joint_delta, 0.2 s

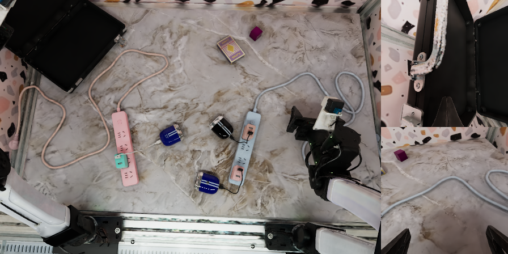R joints -7 90 16 45 -3 0, 357 -340 62, 89 -5 -46, -8 -100 -3, 94. L joints 26 123 106 -22 16 64, 553 537 200, 81 9 -59, -38 -68 -63, 0. Camera 132 8 769, 23 2 -97, 4 -100 -1

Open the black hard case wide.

L500502512485502495500
